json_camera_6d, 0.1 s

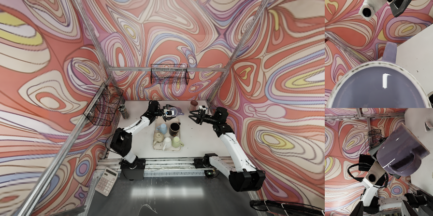R 209 47 666, -91 -24 33, 7 71 70, 46. L 98 33 756, 97 -3 23, 3 100 0, 84. Camera 903, 1 -63 -77
{"right": {"position": [0.209, 0.047, 0.666], "rotation": [0.405, -0.662, 0.631, 0.071, 0.711, 0.700], "gripper": 0.046}, "left": {"position": [0.098, 0.033, 0.756], "rotation": [0.234, -0.005, -0.972, 0.033, 0.999, 0.003], "gripper": 0.084}}

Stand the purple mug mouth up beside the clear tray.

{"right": {"position": [0.193, 0.058, 0.640], "rotation": [0.310, -0.586, 0.749, 0.021, 0.791, 0.611], "gripper": 0.046}, "left": {"position": [0.083, 0.025, 0.680], "rotation": [0.079, 0.192, -0.978, 0.116, 0.973, 0.200], "gripper": 0.042}}
